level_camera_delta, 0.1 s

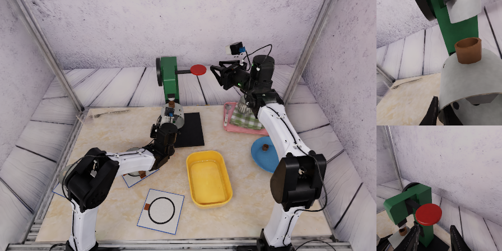R 99 452 667, -67 4 74, 75 0 67, 39. L -128 688 626, -20 14 97, 93 35 14, 5. Camera 875, -1 76 65, 100 2 0

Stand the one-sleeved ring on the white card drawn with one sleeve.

R500500500500500500501 L498455498508501494495
